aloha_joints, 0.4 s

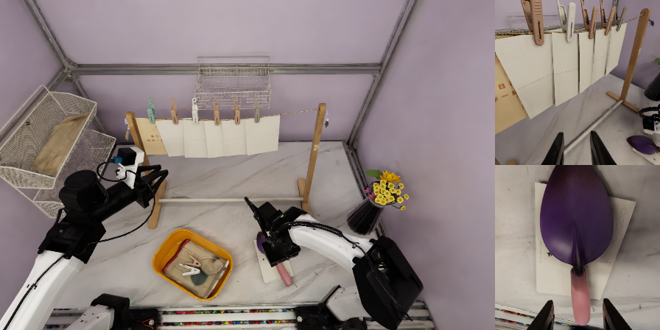R joints 37 81 48 -56 -2 16, 168 -162 65, 0 1 -100, 38 -92 -1, 45. L joints -10 51 52 -12 28 4, 296 167 358, 76 -63 -18, -64 -77 1, 23. Camera -119 -52 888, 63 -2 -77, -2 -100 1
[-0.183, 0.884, 0.911, -0.211, 0.489, 0.075, 0.25, 0.646, 1.414, 0.838, -0.971, -0.043, 0.287, 0.49]

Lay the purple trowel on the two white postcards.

[-0.183, 0.884, 0.911, -0.211, 0.489, 0.075, 0.26, 0.479, 1.259, 1.031, -1.331, -0.032, 0.116, 0.50]
